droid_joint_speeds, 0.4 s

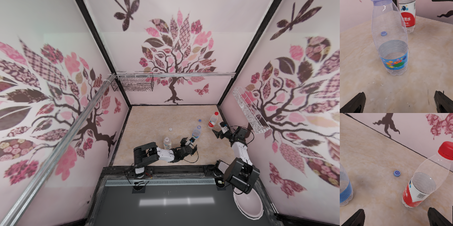R joints -34 62 33 -12 -52 -49, 300 -347 171, 83 40 -39, 50 -83 22, 84. L joints -76 104 47 31 -32 -10, 204 -118 102, 71 -59 -37, -67 -74 -9, 88. Camera -126 63 894, 64 0 -77, -1 -100 -1

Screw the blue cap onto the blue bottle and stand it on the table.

[0.53, 0.29, 0.91, -0.95, 0.50, -0.35, 0.20, -0.01, 0.48, 0.10, 0.61, -0.15, 0.08, 0.00]
